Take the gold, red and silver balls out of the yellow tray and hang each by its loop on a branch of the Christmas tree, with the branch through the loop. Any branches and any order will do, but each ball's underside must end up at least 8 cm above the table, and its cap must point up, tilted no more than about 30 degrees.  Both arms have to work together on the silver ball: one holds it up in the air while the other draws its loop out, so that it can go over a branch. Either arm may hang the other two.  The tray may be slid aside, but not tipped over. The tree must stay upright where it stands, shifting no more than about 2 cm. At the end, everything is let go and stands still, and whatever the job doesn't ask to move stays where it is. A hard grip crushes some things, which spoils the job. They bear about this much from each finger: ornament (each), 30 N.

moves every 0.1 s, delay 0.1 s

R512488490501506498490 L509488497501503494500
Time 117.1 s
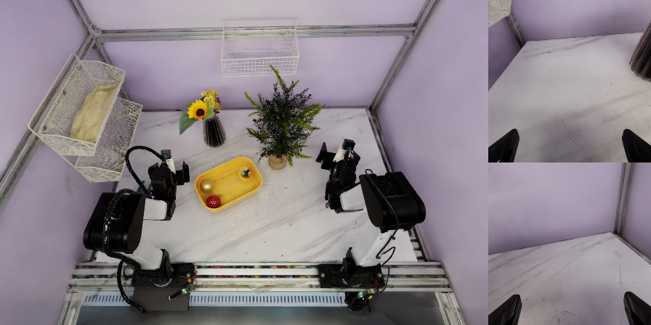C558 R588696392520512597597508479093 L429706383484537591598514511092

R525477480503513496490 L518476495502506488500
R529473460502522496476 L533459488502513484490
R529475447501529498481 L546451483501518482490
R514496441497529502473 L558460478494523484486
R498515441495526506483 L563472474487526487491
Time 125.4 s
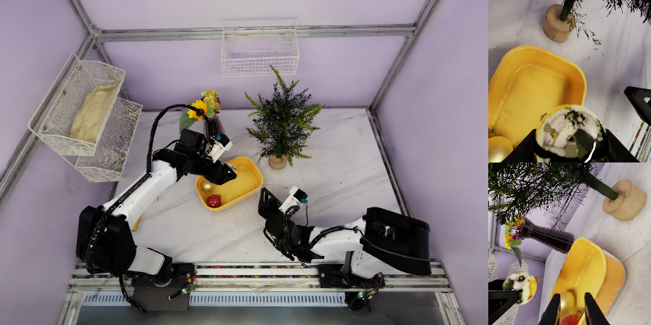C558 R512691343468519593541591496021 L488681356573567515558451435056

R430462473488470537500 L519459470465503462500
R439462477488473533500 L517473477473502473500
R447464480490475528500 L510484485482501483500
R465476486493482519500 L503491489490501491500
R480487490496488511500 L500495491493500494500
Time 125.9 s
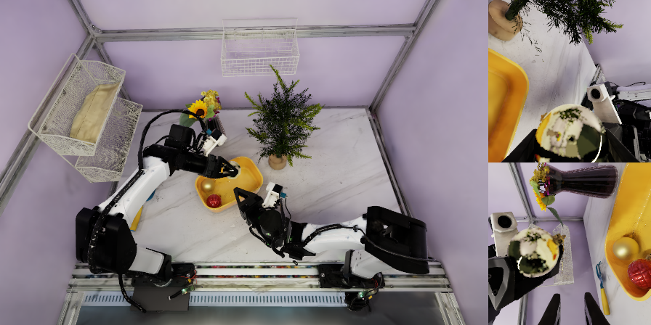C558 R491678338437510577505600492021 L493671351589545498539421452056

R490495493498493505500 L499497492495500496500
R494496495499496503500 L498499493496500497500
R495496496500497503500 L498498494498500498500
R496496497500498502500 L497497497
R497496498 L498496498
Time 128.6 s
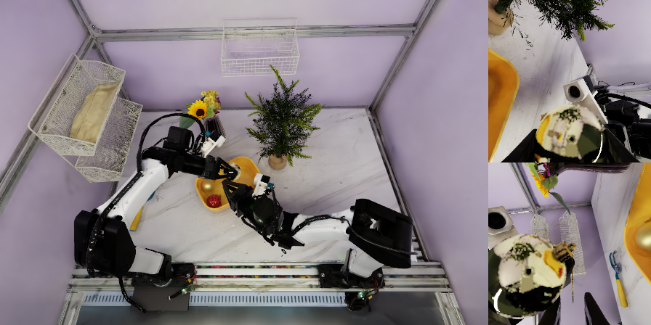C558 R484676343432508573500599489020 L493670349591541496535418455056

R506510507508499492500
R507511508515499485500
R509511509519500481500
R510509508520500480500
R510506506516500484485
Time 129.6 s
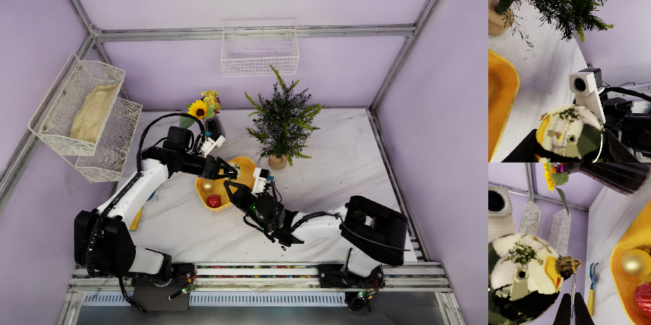C558 R485680346430508571528594517003 L493670349591541497535418455056

R513514507537498464500
R514514509544498459500
R517511512549497454500
R518508513552497452500
R519503514553496451500
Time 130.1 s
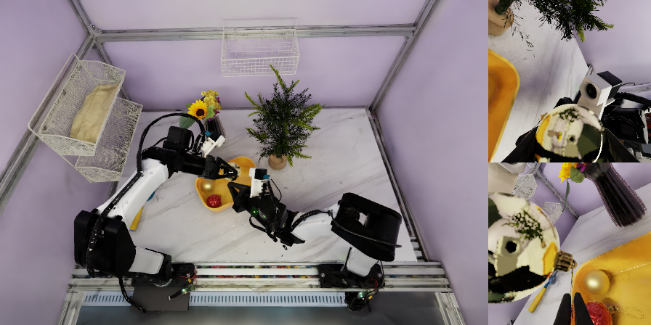C558 R488686349431510571561560551003 L493670349591541497535418455056

R519499514553496452500
R517495513550496456500
R515492511547495459500
R512490508539496467500
R510489505532496474500
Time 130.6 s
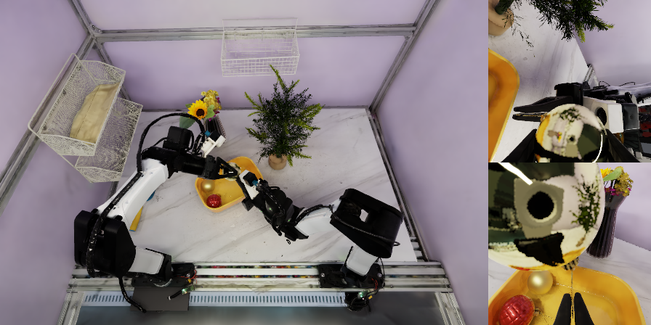C558 R495689355433512573570479568003 L493670349591542497536418455056

R507489500522497484500
R505489497514497491500
R503489496508498497500
R503489496506498500500 L501498501
R503490496504498501500 L501498501
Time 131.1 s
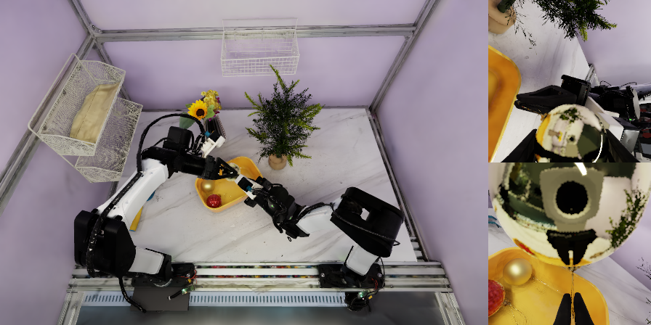C558 R496689357433511574564458564003 L493671349590542497537418456056

R503490496503498502500 L501498501
R502490495503498502500 L501498501
R501491497502499502500 L500499502
R500492498 L500500502
R500494500 L500501503
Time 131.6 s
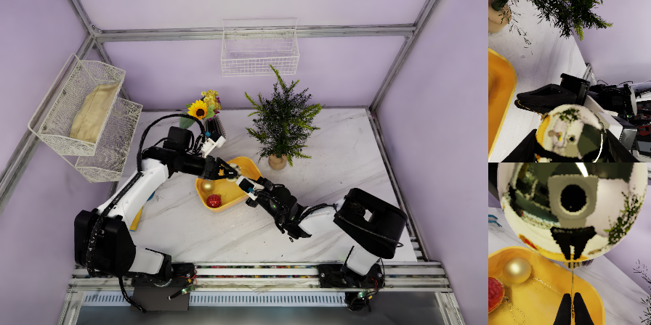C558 R497688356432510573563456564003 L493670348591540495534417456056

R500494500 L500501503
R499494500 L499501503
R499494500 L499501503
R499495500 L499501503
R499495500 L499501502
R499495500 L499501502
R499496500 L500501502
R499496500 L499501502
R499496500 L499501502
R499496500 L499501502
R499496500
R499497500
R499497500
R499497500
R499497500
R499497500
R499498500
hold
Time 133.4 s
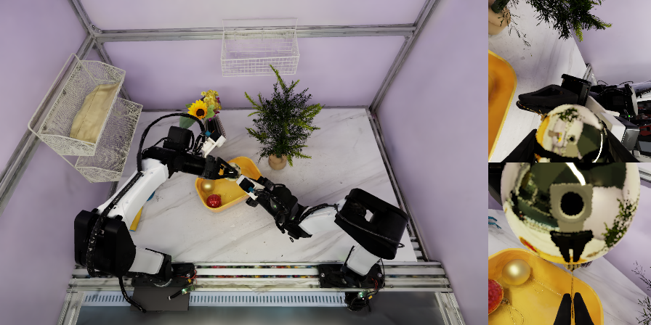C558 R497687356432509573563456564003 L493670348591541496534417455056

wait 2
R500499499500500501517
R501499498500500501517
R507507495499500499510 L502497497499502498500
R515524493496501494500 L503490493499504494500
R523536488493501491500 L504489492499504494500
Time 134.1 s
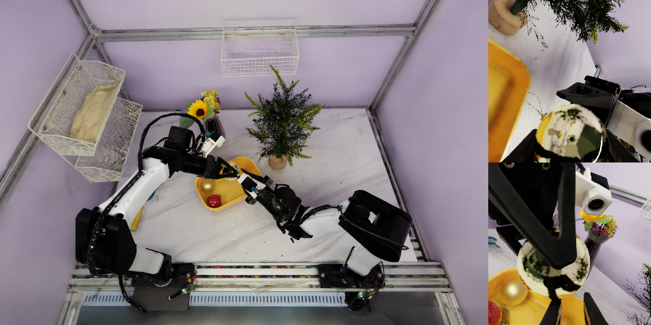C558 R497678354431497572566458562019 L492673351589546500541421456056

R530540483493502490500 L504489492499504494500
R533539478492502489500 L491481500515509503500
R534538475492502489500 L479474508531514513500
R520541477494494483500 L470464520543515519500
R505548480496487477500 L467468523547514523500
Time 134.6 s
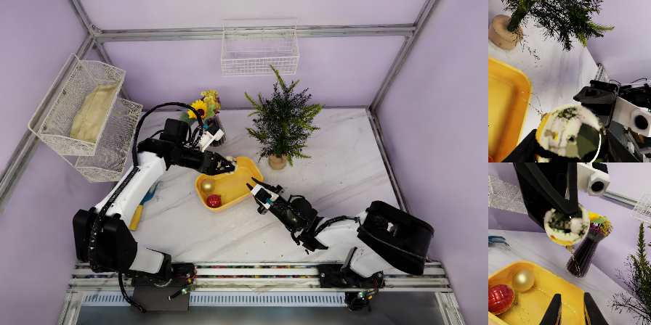C558 R506676344429494570566459563019 L489662355587550505540438433056

R498559484496481471500 L466474523545513525500
R500569484496477467500 L465476525544513526500
R516569489494477468500 L465474527544512526500
R529568491491477471500 L466472527544512526500
R545565497486482476500 L467471528545511526500
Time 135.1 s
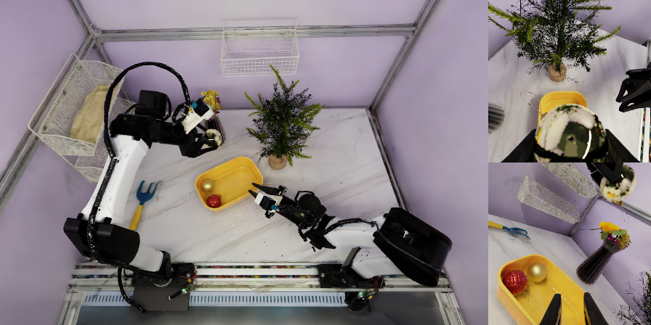C558 R508679342415502552542443571019 L477645367575559530536501407056

R553563500481485481500 L467469531545510525500
R562558502476492487500 L474472539548509525500
R566552502473496492500 L481472548551509525500
R570544501471502498500 L496478557555508524500
R570538502469506504500 L506483564557507524500
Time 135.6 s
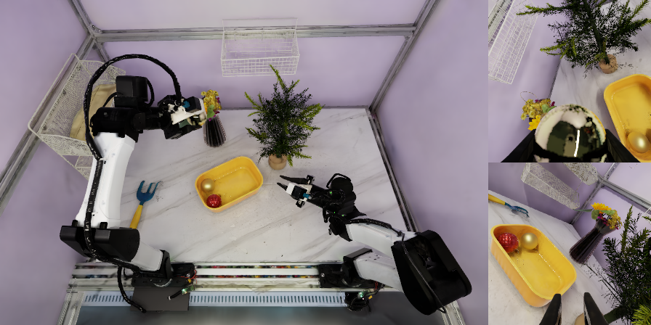C558 R535681350415508552539443573019 L469633380565551556516562424056

R570532502468509508500 L521498565555506522500
R569527503467511513500 L533500564555507521500
R569518504469513516500 L538512559547506517500
R568508507471515519500 L538524556539504515500
R566493513476514520500 L534529534526502510500
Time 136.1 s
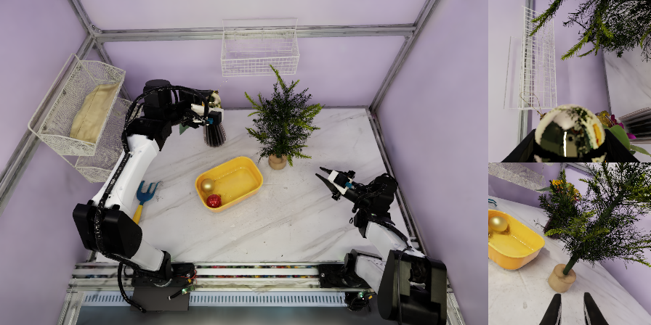C558 R567678356428506569560457567019 L481644401564532570490593466056

R565483519479513521500 L532527513517501506500
R552485521480508519500 L520510501512499502500
R540490522482505517500 L510496501510498499500
R522505514482502515500 L501490504508497498500
R512518508482502514500 L500491503505497498500
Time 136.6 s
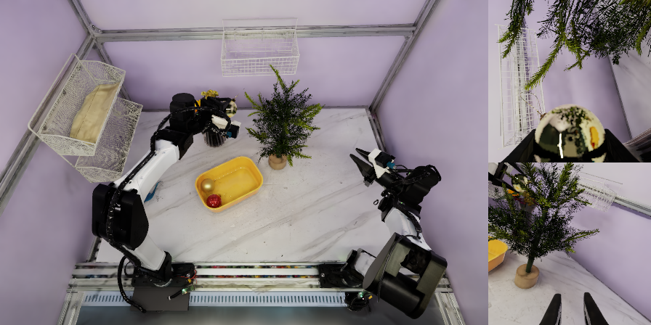C558 R586661363436500577571463560019 L490652403565527571484596478056

R507527503482502513500 L500495501503498499500
R507528503482503513500 L500497501502498499500
R508528504483503512500 L499498500
R508528504483503512500
R507527503484503511500 L500498499
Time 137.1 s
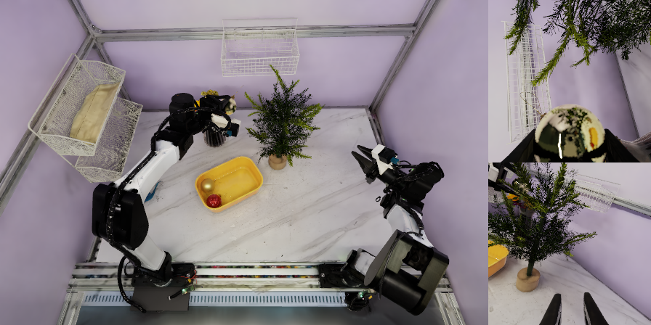C558 R587662364436501577572468561019 L489652404563525573484597480056

R504523501487502509500 L501496499
R502518500490501507500 L501496498
R501514500492501505500 L501497498
R501509500494501503500 L501497498
R500504499497500502500 L501497498
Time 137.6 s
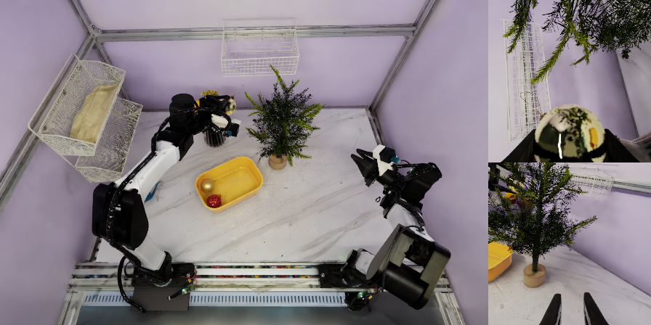C558 R588668364436504577575481563019 L489651404563525573485597480056

L501498499
hold
hold
hold
hold
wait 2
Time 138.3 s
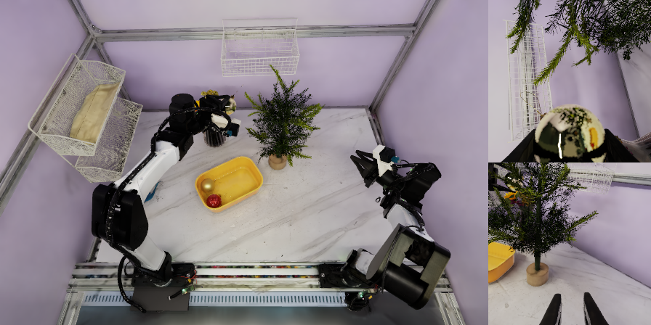C558 R588668364436505577575483563019 L489651404563524573485597480056

hold
hold
hold
hold
hold
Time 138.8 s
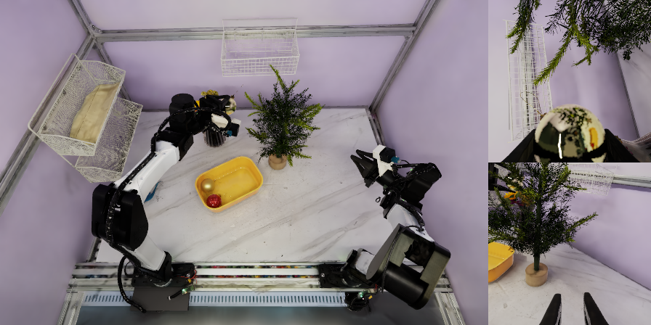C558 R588668364436504577575482563019 L489651404563524573485597480056

L502497498
L503495497
L505496496
L504497496
L504499497
L503502497
L503504497
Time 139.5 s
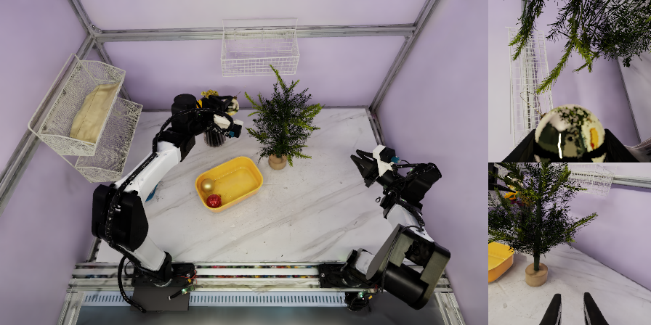C558 R588668364436504577575481563019 L492650402565524572485597481056

L503506497
L502507497
L502507498
L502506498
L503505498
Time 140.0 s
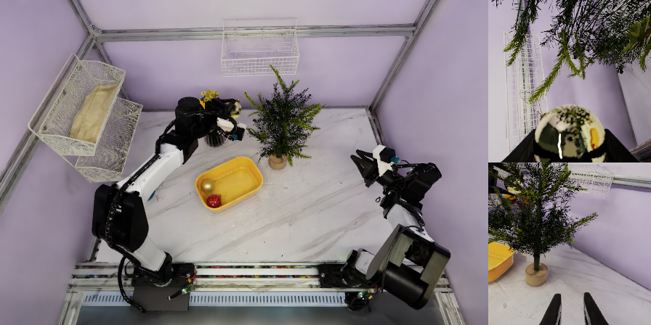C558 R588668364436504577575481563019 L494653401565526572484597480056

L503504497
L503505497
L504504497503498498500
L505504497504499497500
L506502498506501494500
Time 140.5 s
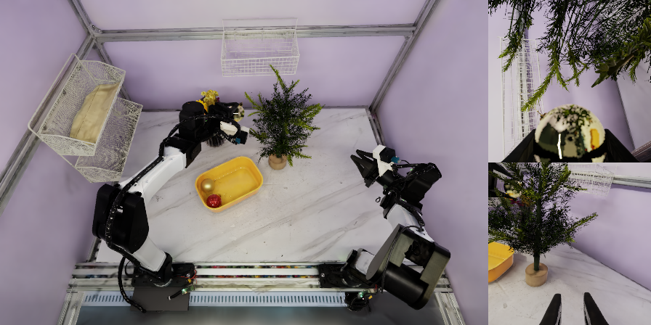C558 R588668364436504577575481563019 L496656399565525572485597480056

L506498499508504491500
L504498501509505489500
L505501501509506489500
L506506502508507489500
L504509504507506489500
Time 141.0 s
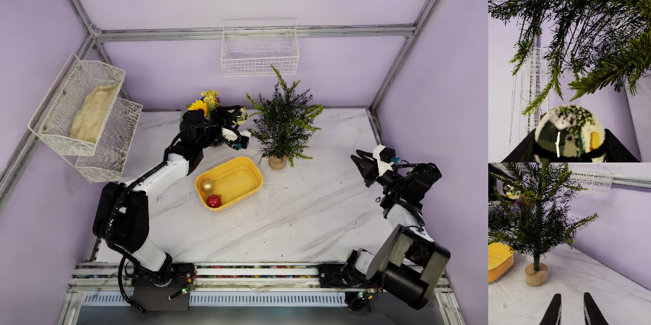C558 R588668364436504577575481563019 L499656397571511570495599489056

L502511504507506489500
L501511503507506489500
L501516504505506491500
L500522505503505492500
L499520504501503495500
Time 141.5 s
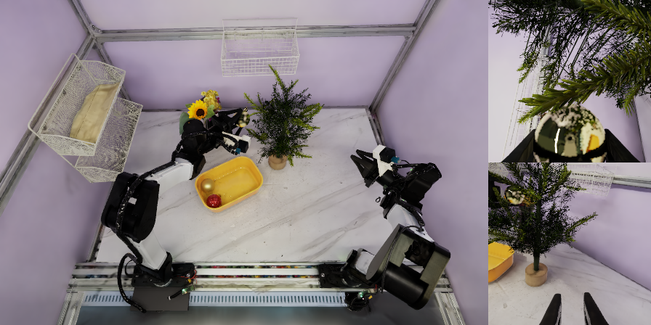C558 R588668364436504577575481563019 L501660398576500565505600494056

L497516504500501497500
L496509503
L495508504
L495512504
L495513504
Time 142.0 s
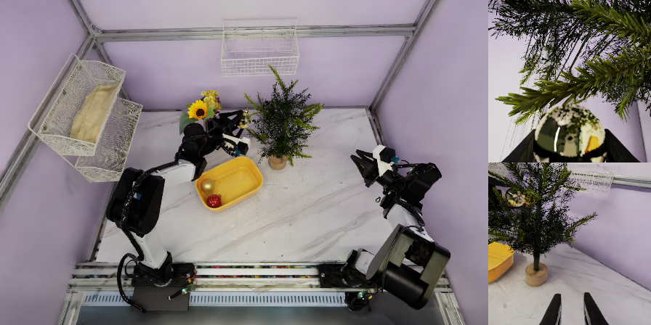C558 R588668364436504577575481563019 L501661398577495563510599497056

L496513504
L498512503
L499508502
L500505501
L500504500
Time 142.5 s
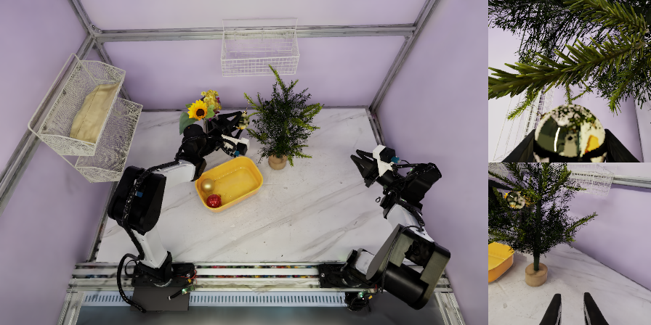C558 R588668364436504577575481563019 L500663399577496564509599496056

L500503500
L500502500
L500502501
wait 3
L500501500499500500514
L500500500499500500509
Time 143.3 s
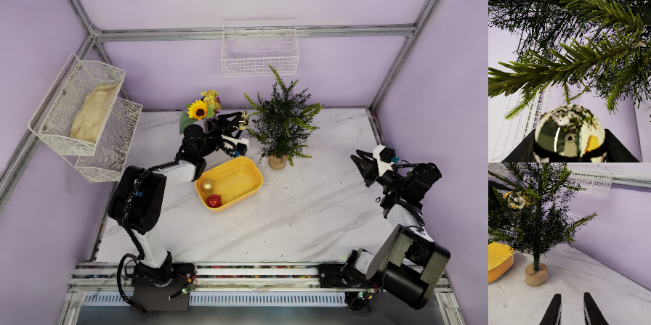C558 R588668364436504577575482563019 L500664399577496564509599495060

L498499499500500500505
L497498497
L484496486
L472494475
L464491471498493493500
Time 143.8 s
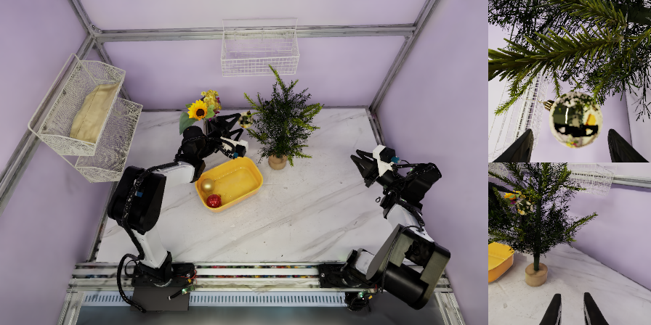C558 R588668364436504577575482563019 L496670397576502565507599489065

L465481472497486487500
L470484478492473478500
L469493485486462472500
L474501486482458470500
L474504485481456470500
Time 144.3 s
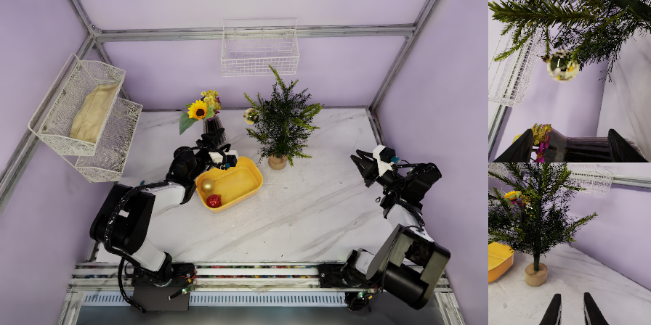C558 R588668364436504577575482563019 L486676387555506583530592474065

L471507484480456470500
L470514481479456471500
L470521478477456472500
L471526475475457473500
L472524475476458474500
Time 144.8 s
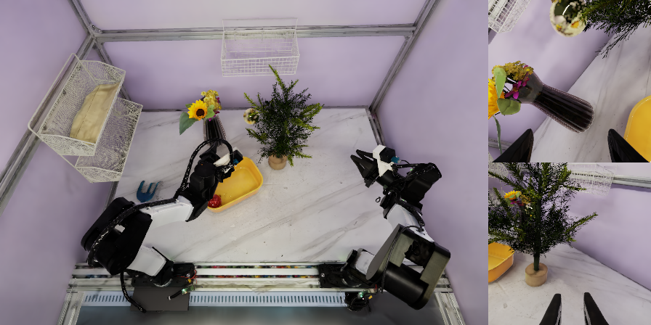C558 R588668364436504577575482563019 L481686378516526595568567471065

L474517476478459475500
L476510476481461476500
L476510474482462478500
L477511473482463479500
L479514473481463479500
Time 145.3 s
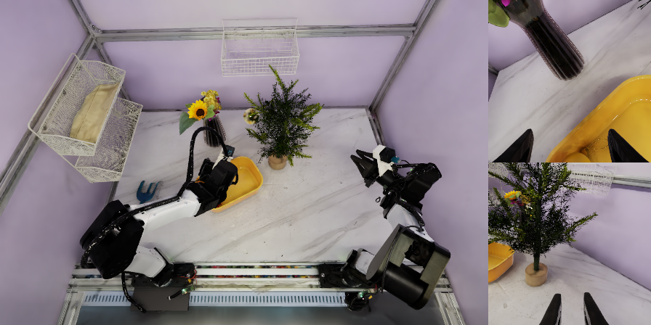C558 R588668364436504577575482563019 L475692372487552584593537492065

L482519471478463479500
L485522469475463477500
L488523467473463475500
L489523466472463474500
L486521471474464476500
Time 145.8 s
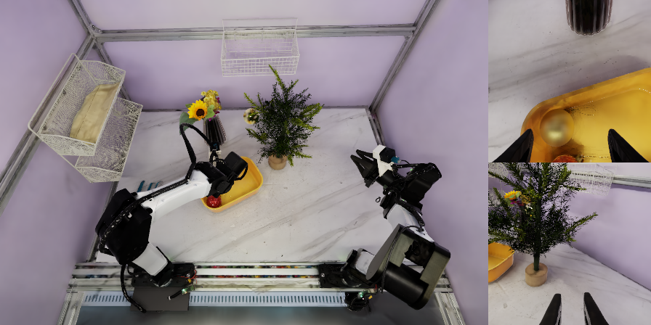C558 R588668364436504577575482563019 L472700365475580555596511527065

L485518475476467478500
L490510482484478486500
L496503486490488492500
L502498490495496497500
L502495494497499499500
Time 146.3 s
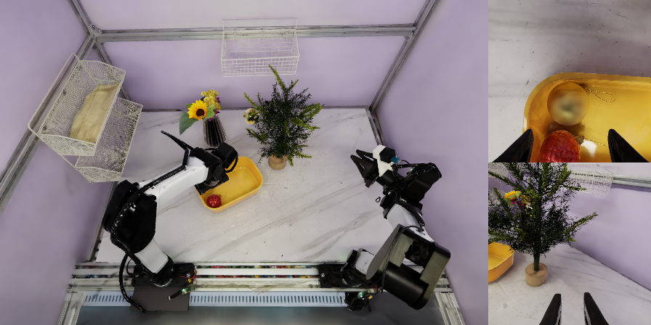C558 R588668364436504577575482563019 L467705360478592531585502553065

L502494497
L501494498
L500495498
L499497498
L500498498
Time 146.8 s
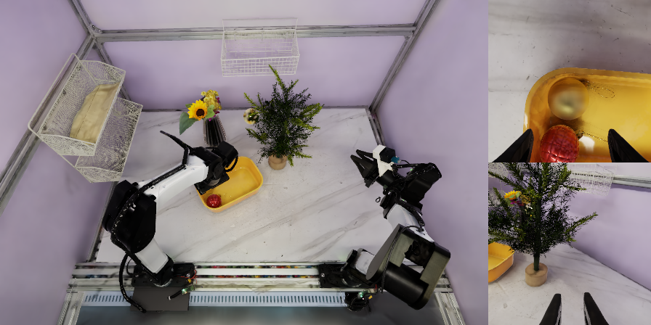C558 R588668364436504577575482563019 L468705359479593529584502554065

L501498499
L501498501
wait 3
L499510505502498500500
L498520510503496500500
L496530512503496501500
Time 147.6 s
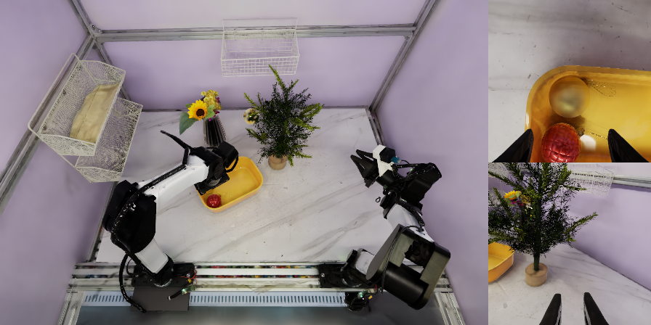C558 R588668364436504577575482563019 L468704359479593529584502554065

L493536511502495502500
L489535511502496501500
L486531512503496500500
L487525511503497500500
L491521510
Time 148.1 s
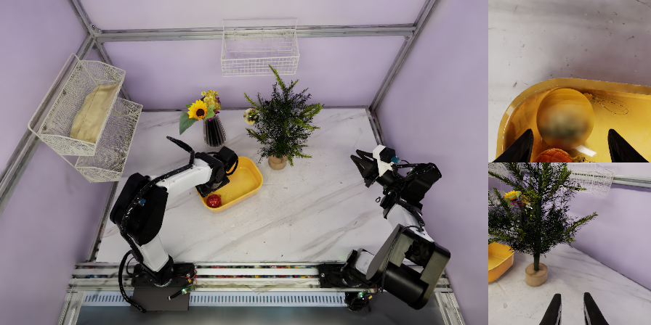C558 R588668364436504577575482563019 L467716362477593529582502556065

L494515508
L494511505
L493509503
L493508501
L492508500500500502495
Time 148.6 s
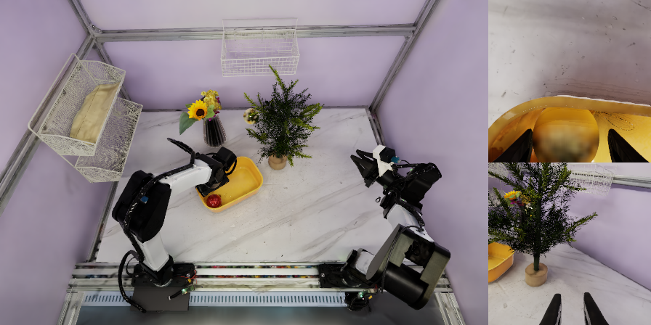C558 R588668364436504577575482563019 L467718365479593531582500557065

L492508499499500502495
L492508498499499502492
L493506499500499502492
L496504499500500501492
L497503499500500501493
